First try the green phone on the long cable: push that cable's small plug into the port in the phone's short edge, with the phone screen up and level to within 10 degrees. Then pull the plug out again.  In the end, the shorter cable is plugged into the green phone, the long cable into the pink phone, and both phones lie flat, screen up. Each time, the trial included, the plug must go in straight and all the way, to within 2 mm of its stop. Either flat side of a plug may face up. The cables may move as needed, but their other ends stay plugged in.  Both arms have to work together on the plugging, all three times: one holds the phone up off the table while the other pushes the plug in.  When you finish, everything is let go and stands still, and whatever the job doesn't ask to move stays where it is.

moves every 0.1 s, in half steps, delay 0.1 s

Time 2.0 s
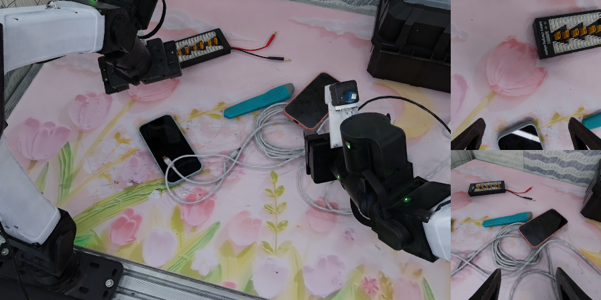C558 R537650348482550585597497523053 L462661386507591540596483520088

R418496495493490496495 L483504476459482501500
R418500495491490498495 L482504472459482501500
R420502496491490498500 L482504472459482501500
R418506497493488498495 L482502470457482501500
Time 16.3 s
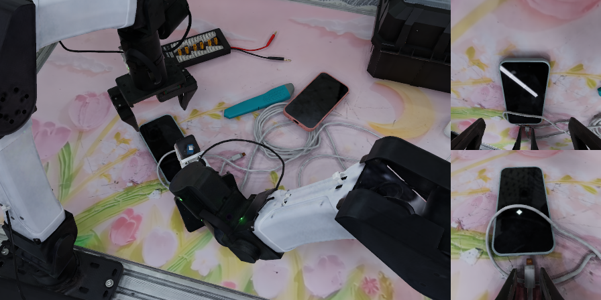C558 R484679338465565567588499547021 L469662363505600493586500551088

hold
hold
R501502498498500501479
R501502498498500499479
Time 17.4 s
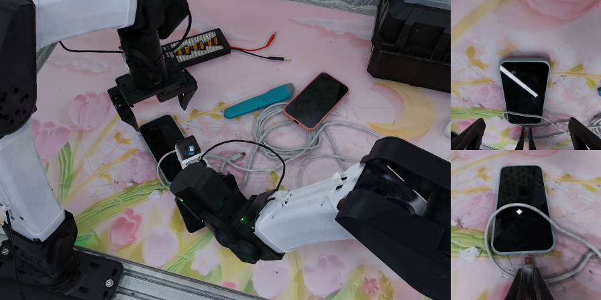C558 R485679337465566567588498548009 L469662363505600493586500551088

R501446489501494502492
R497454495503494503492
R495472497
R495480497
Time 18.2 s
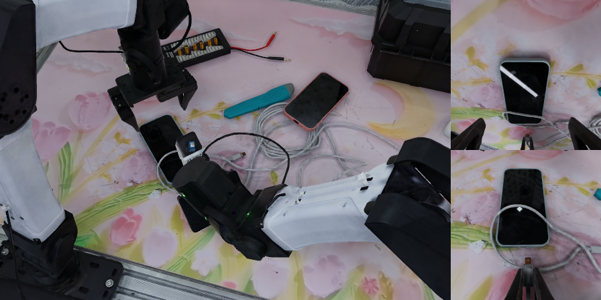C558 R486674336464567565587498550009 L469662363505600493586500551088

R496488501
R498496501
hold
hold
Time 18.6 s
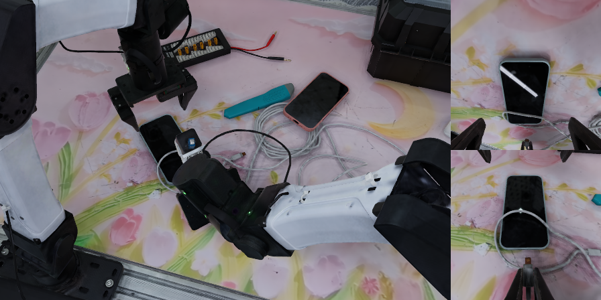C558 R486672336463566565586498550009 L469662363505600493586500551088

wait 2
L494524508
L490546515
L484560519
L483558523
L488546524
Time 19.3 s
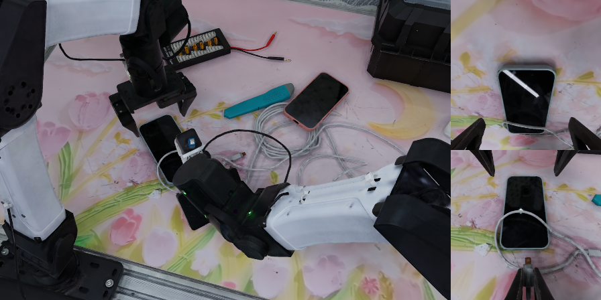C558 R486672336463566565586499550009 L467668364504600491586501550088

L494528522
L496524516
L495524512
L494526508
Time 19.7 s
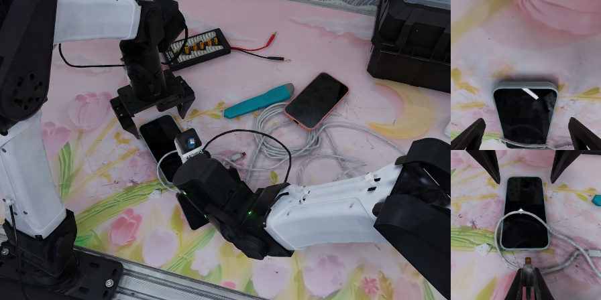C558 R485672336463566565586499550009 L467673366505600493586500550088

L493526506
L493526506
L493524506
L493524506
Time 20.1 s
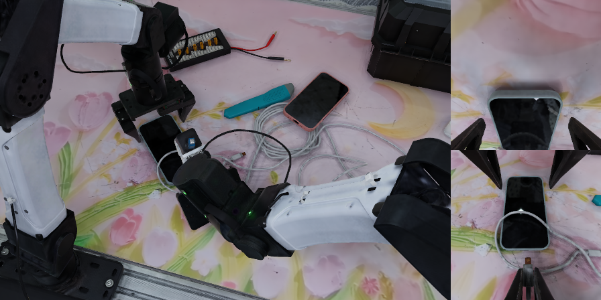C558 R485672336463566565586499550009 L467676366505600493587500550088

L493516506
L495512505
L495508505
L495506503
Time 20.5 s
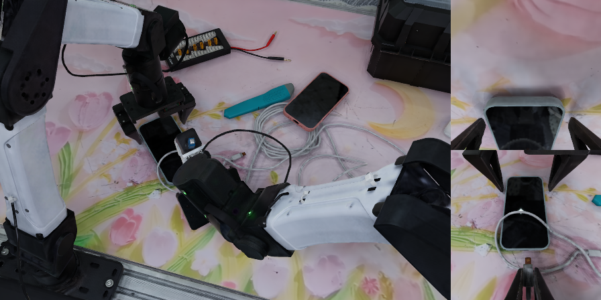C558 R485672336463566565586499550009 L467678366505600493587499550088

L492506502
L492506502
L494506502
L496504501
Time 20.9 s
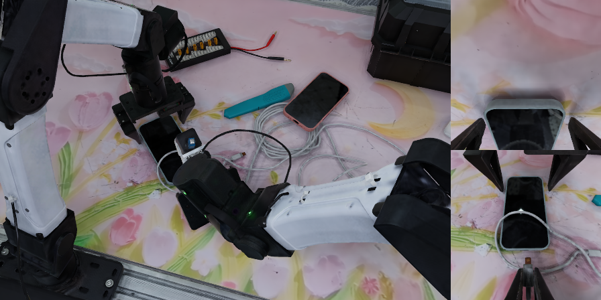C558 R485672336463566565586499550009 L466678367505600493586499550088

hold
hold
hold
L500500500499500498460
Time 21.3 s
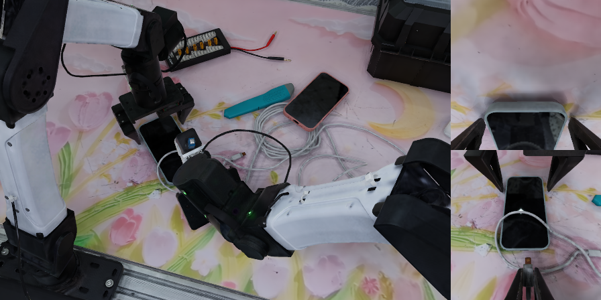C558 R485672336463566565586499550009 L466678367505600493586500550088

L500500500499500498460
L500500500499500498460
L502500499500500500460
L502500499499500498460
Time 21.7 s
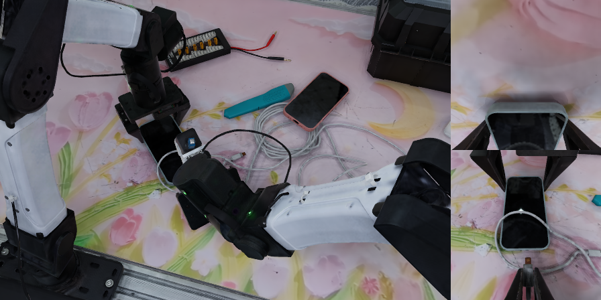C558 R485672336463566565586499550009 L466678367505600493586500550073

R497500503 L502488499
R497500503500502500492 L502478499497500497490
R495500505 L502470499
R493500506 L502464499495500497490
R492500508501504502492 L503460503
R489500511 L505458505
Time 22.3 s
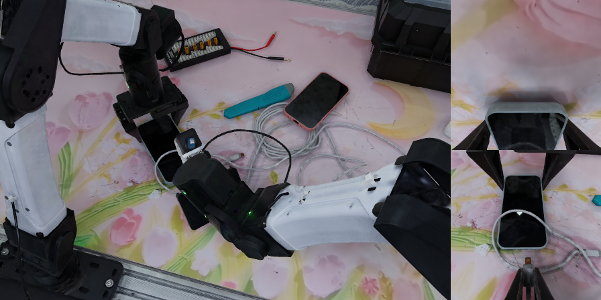C558 R485672336463566565586499550009 L465677367504600491586501550073

R489500511 L505464503
R487502514501506502492 L503464503
R490506515500506500492 L503462503
R491510513500506500492 L505464505
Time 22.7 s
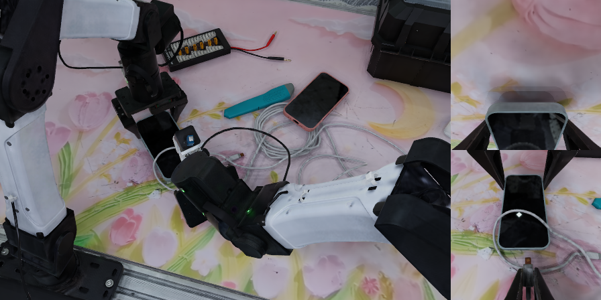C558 R484671337462565566587500550009 L465675367504599490587502550073

R495512512 L505468505
R498514509 L507472502
R498512509 L507472502
R498512509 L509472502
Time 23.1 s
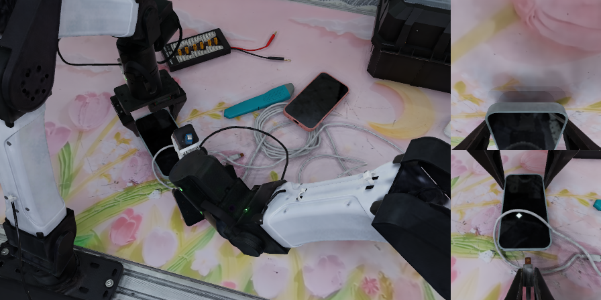C558 R484670337462565566587501550009 L464674368504599490587502550073

R498512509 L509472502
R500510506 L507476502
R501506504 L506480500
L504486501
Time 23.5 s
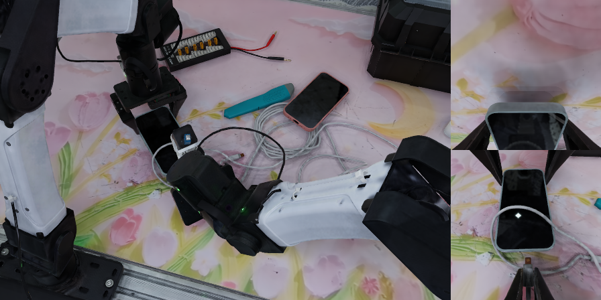C558 R483672338463565566588500548009 L465673368504599490587502550073

L504492501
L502498501
hold
hold
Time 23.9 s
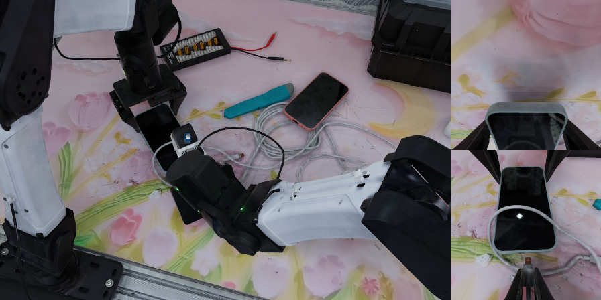C558 R483672338464565567588500548009 L465671368505599490586500550073

hold
L501502502500498500490
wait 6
L501504502
L501506502
L500506500
L500506500
L500506500
L500506500
L500506500
L499506498
L499506498
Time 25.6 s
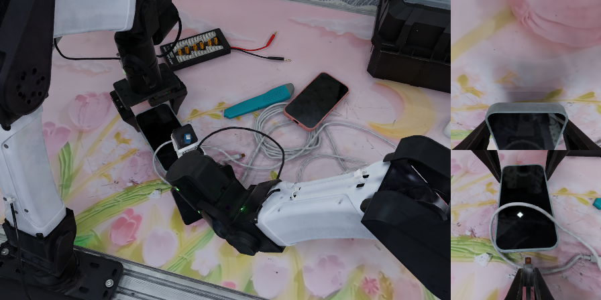C558 R483672338464565567588500548009 L465671368506599491586500551073

L499506498
L499506496
L499506496
L498506494
L499506496
L498506494
L498506494
L499504496
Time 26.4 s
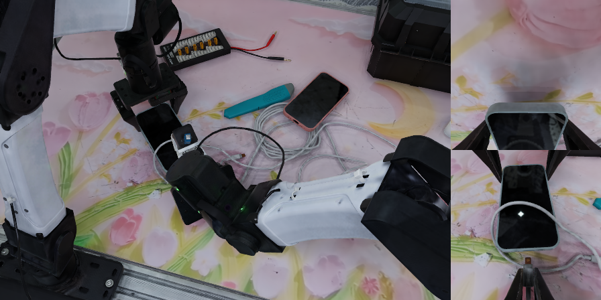C558 R483672338464565567588500548009 L465671368506599491586499551073

hold
hold
hold
hold
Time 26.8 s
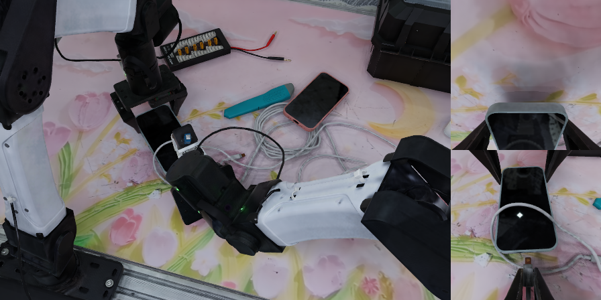C558 R483672338464565567588500548009 L465672368506599490586500551073

hold
hold
L500496500
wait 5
L500496500500502500490
L500496500
L500496500
L501496502
L501496504
L501496504
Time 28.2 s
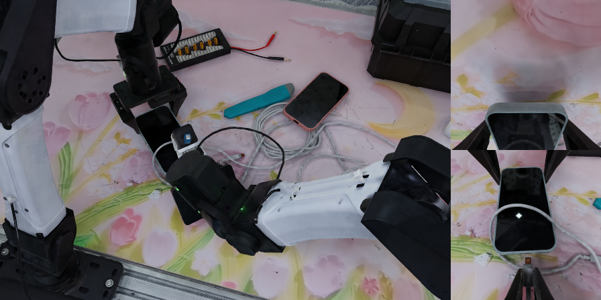C558 R483672338464565567588500548009 L465672368505599489586501551073

L501496504
hold
hold
L506498498502504499490
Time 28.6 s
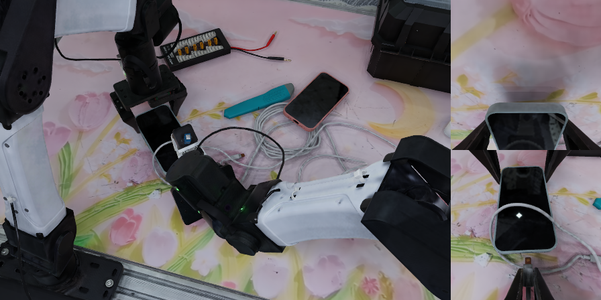C558 R483672338464565567588500548009 L465672368505599490586501551073

L511498495
L515498494502506499490
L517498493502506499490
L517498493502506499490
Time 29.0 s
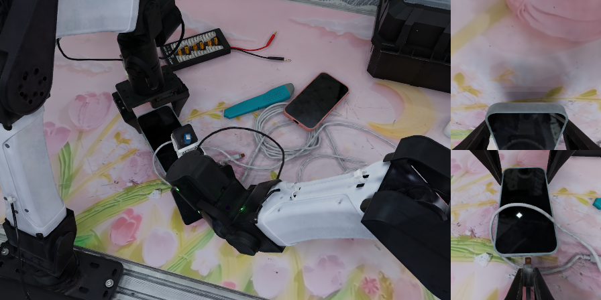C558 R483672338464565567588500548009 L466672367505599490587500549073

L517498493502506499490
L513498494
L511498495
R499496502 L507498494
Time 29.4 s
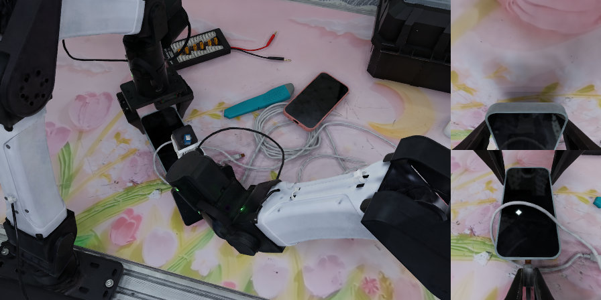C558 R484672338464566566588499548009 L468672367504599491589501546073

R499496502 L507498494
R499496502 L507498494
R499496502 L507498494
R499496502 L507498494
R499496502 L505498495
R497496503 L505498495
R497496503 L505498495
R497496503 L505498495
R499496502 L503498495
R497496503 L503500495
R497496503 L503500495
R497496503 L503500495
R497496503 L502500493
R497496503 L503500495
R497496503 L501500496
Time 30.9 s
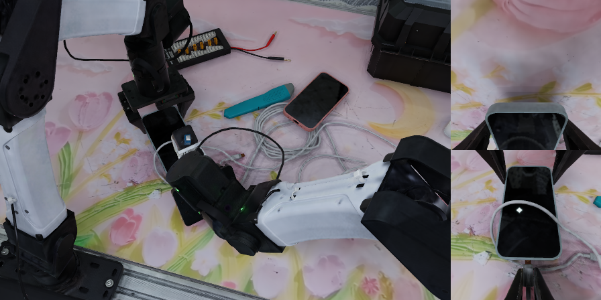C558 R484672338464566566588499548009 L468671367504600492589500545073

R497496503 L501502496
R499496502 L501502496
R499496502 L501502496
R496496501 L501502496
R496496501 L501502496
R499496502 L501502496
R499496502 L501502496
R497496503 L501500496
R493486514503502505492 L495502489493498496490
R491476527507504511492 L489502482487496491490
R487472528507504512492 L490502480487496491490
R487470528509504512492 L498500478487500491490
R486460533510506514492 L511498470485506492490
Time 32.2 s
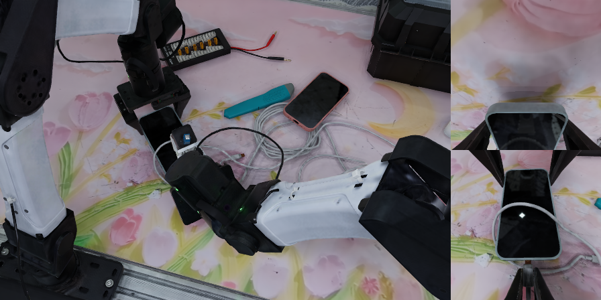C558 R483672338464565567588500548009 L467672367507599490587499548073

R482450540513506517492 L519496462482508488490
R477442545516508521492 L521496455480508487490
R476436548517508524492 L523494448476506486490
R472430551519510526492 L526494443473506484490
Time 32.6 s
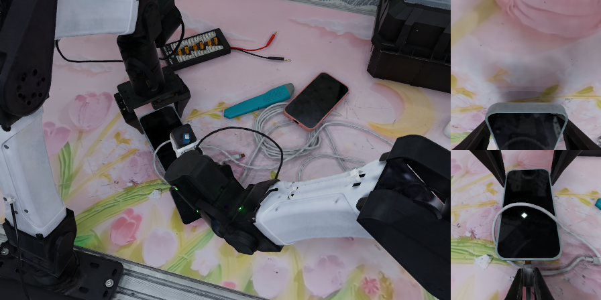C558 R483672339464565567588500548009 L467672368508599491588497547073

R474430550519510526492 L526494441471504485490
R471424553520510528492 L527494437471504485490
R469420556522510529492 L529494432469504484490
R468414558523512531492 L533494429466504482490
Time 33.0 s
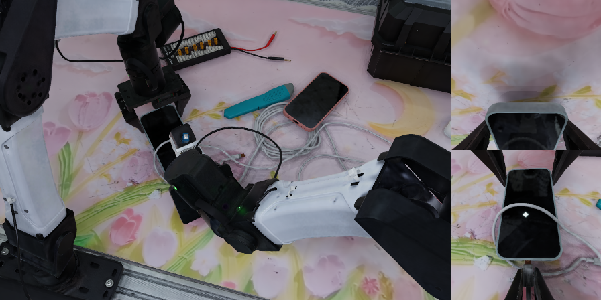C558 R483673339464565567588500548009 L467672368508599491589496545073

R467410561525512533492 L534494425464504481490
R467408561525512533492 L535494420462504481490
R467406561525512533492 L535492420462502481490
R467406561525512533492 L535492420460502482490
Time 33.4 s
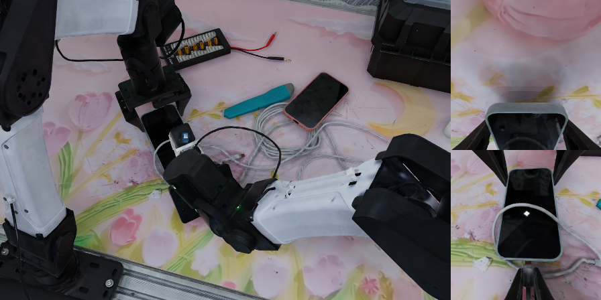C558 R482673339464565567588500547009 L468672369509599492590495544073

R468406560525512533492 L534492418460500482490
R468406560525512533492 L534492418460500482490
R468406560525512533492 L534494418460500482490
R468406558525512533492 L534492418460500482490
R468406558525512533492 L534492418460500482490
R468406558525512533492 L534494418460500482490
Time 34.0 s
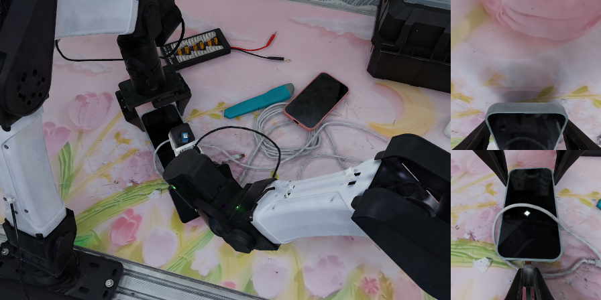C558 R482673339464565567588500547009 L468672369509599492590495543073

R466406559518512543492 L534494418460500482490
R467410554510512553492 L531494423463500485490
R466410552512510551492 L531494423463500485490
R466408551514508546492 L531494421461500486490
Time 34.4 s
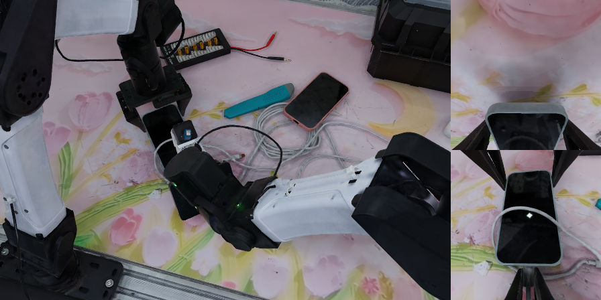C558 R482673340463565567589504545009 L468672369510599492590494543073

R465408549519508540492 L530494418459500486490
R465408547521506538492 L530494418459500486490
R465408547528504528492 L530494418459500486490
R465408547533504516492 L530494418459500486490
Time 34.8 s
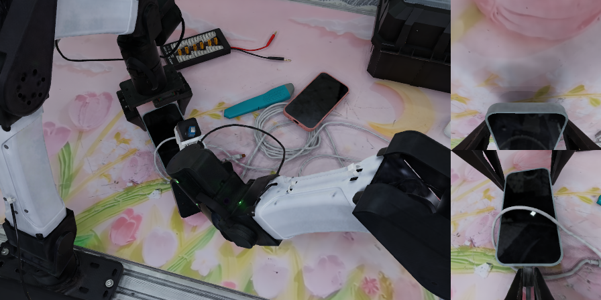C558 R482673341462565566590508543009 L468672369511599493590494543073

R465408549539504506492 L530494418459500486490
R465408549543504499492 L530494418459500486490
R465408549540504504492 L530494418459500486490
R465408549535504513492 L530494418459500486490
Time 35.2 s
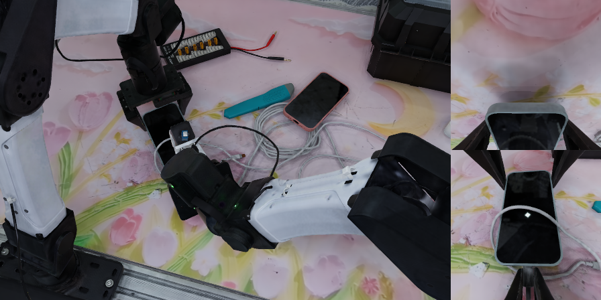C558 R483673341468564570589495545009 L468672369511599493590493543073

R465408547530504521492 L529494416459500486490
R465408547527504524492 L527494416459500486490
R463408547519506539492 L527494416459500486490
R463408547510508553492 L527494416459500486490
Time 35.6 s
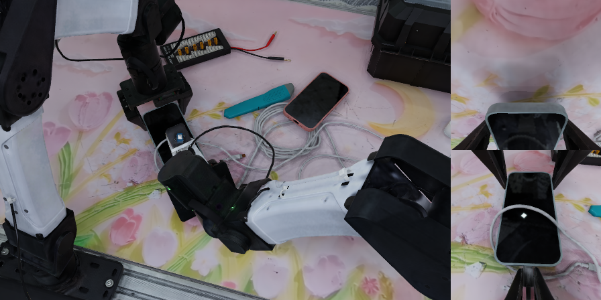C558 R483673341468563571588493546009 L469672369511599493590493543073

R463408547510508553492 L527494416459500486490
R462408545513506548492 L529494416459500486490
R464408543517504539492 L528494412457500487490
R466408542521504534492 L528494412457500487490
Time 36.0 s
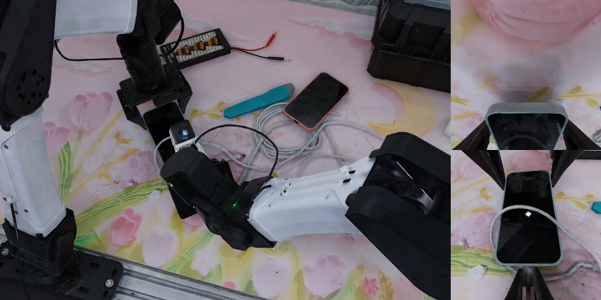C558 R482673341467564569590499544009 L468672370511599494590493543073

R466408542521502532492 L528494412457500487490
R466408542521502532492 L528494412457500487490
R466406542521504534492 L528494412457500487490
R466408542521504534492 L528494412457500487490
R466408542521504534492 L528494412457500487490
R466408542521504534492 L528494412457500487490
R466406542521502534492 L528494412457500487490
R466406542521504534492 L528494412457500487490
R474428526515500525492 L518496429465496495490
R481446513511498518492 L508496444473494499490
R485458504507496512492 L502496454478492504490
R491468496505494509492 L496496462481490507490
R493478489502492506492 L494496471486490508490
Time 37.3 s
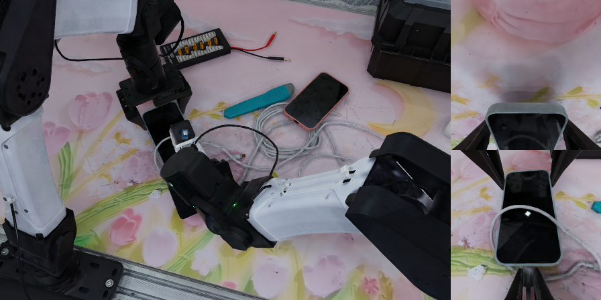C558 R482673341467564569590499544009 L468672370511599493590493544073

R496484486499492502492 L492496477488492509490
R500488484498492501492 L491496482492494508490
R504492482498492499492 L491496488494494510490
R507496481495494497492 L492496492496496509490
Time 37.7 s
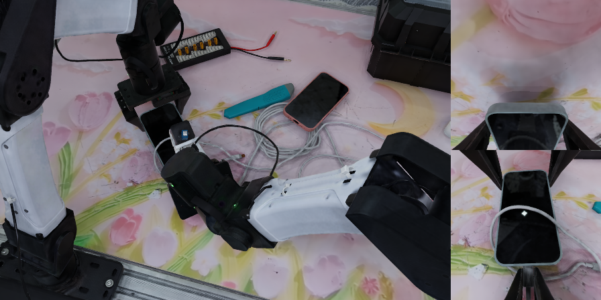C558 R482673341466564569589499545009 L467672369509599493588496547073

R511500478495494497492 L491496496498496509490
R512504474495494495492 L488496501501496510490
R515506471492494494492 L486496504501496510490
R513506472492494494492 L487496506503496510490
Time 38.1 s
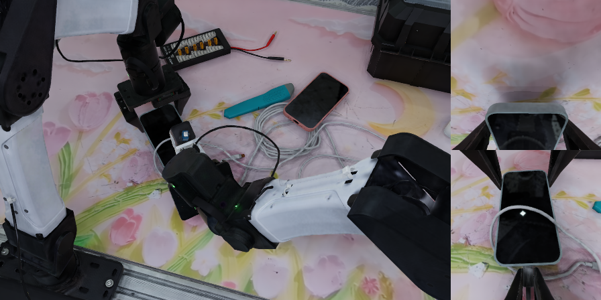C558 R483673341465564569589499546009 L467672368508599492588497548073

R514508474492494494492 L487496506503498510490
R514508474494494493492 L488496507503498510490
R514508474494494493492 L488496507503498510490
R514508474494494491492 L488496507503498510490
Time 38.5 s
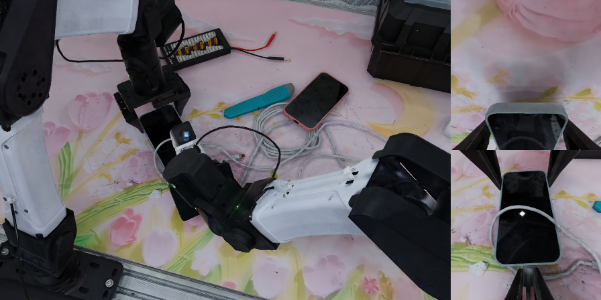C558 R483673341465564569589499546009 L467672368507599492587498549073

R514506474492494492492 L488496509504498507490
R513508478494494491492 L491496513506500507490
R512510484494496491492 L492496517508500506490
R513512488495498491492 L494496522509502504490
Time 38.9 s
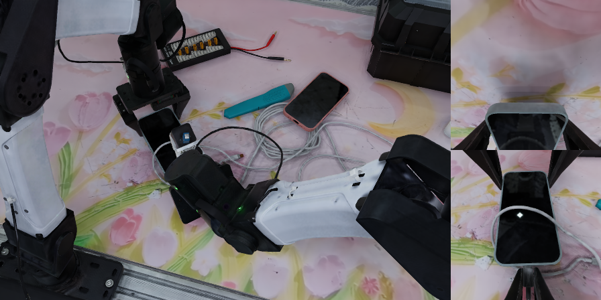C558 R483672338463565567588501548009 L467672366506599488587501550073

R512514491496500493492 L494498522509502504490
R510514491496500493492 L494498522509502504490
R510516491496500493492 L494500522509500502490
R510516491496500493492 L494500522509500502490
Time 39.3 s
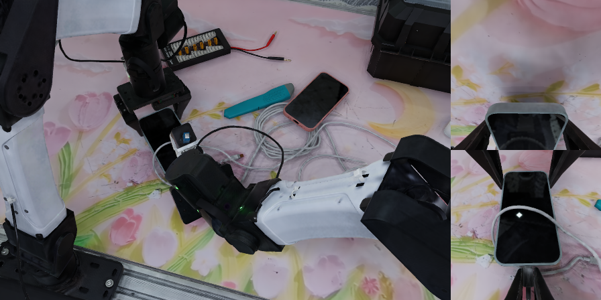C558 R483672338463565567588500548009 L467671366505599488587501549073

R511516493496500493492 L496500522509500502490
R509514494497500495492 L495500520509500502490
R507512494 L495500520509500502490
R517526479493498489492 L485498535515498508490
R528542464487496483492 L476496548522494513490
R538556448483492476492 L467494561527492517490
R546568438480492470492 L459492571533490522490
R546572440478492471492 L457492578535490522490
R547572444480492470492 L457492580537490521490
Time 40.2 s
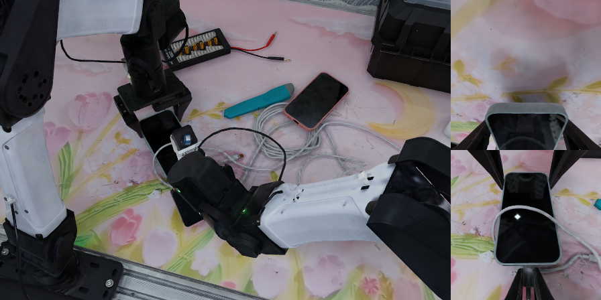C558 R483671337462565566587501549009 L467671364504599486587503550073

R546572446480494470492 L458494584539492521490
R548574446479494468492 L459494586539492521490
R548574446479494468492 L457494586539492521490
R543562451483496474492 L466496575533496516490
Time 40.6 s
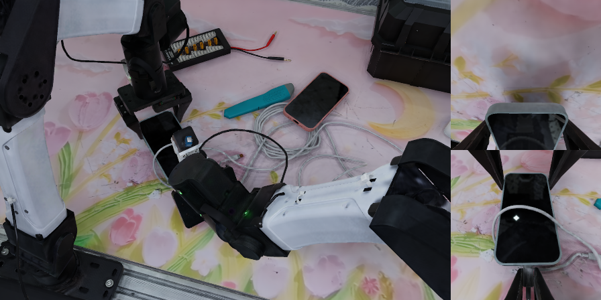C558 R483671336462564566587501549009 L467671364504599486586504550073

R540552456486498477492 L472498565530498511490
R537546459489500480492 L477498560527500507490
R535546462487500481492 L475500563527500509490
R532542465489500482492 L477500560525500508490
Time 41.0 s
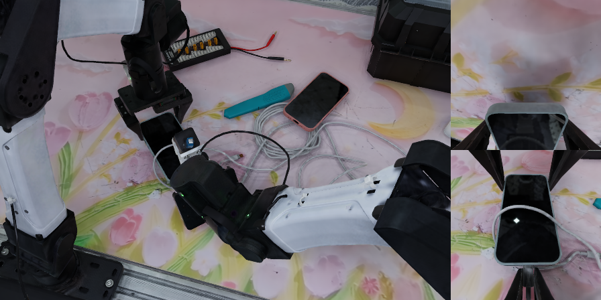C558 R484670335461563567587501550009 L468671363505599484587504550073

R529538469490500484492 L480502555525500508490
R528534472493502488492 L482502550522500506490
R524530475493502489492 L484504548520502505490
R521524478494504491492 L487504543518502504490
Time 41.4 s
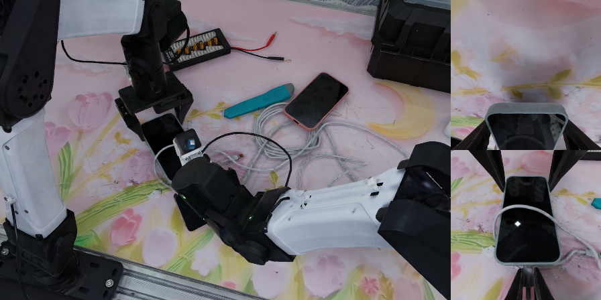C558 R484670335461563567587501550009 L468670362506598483587503550073

R520524480494504491492 L486506541518502504490
R520524480494502491492 L484506541518502504490
R518526481494502491492 L483506544518500506490
R518526483493502489492 L483506544518500506490
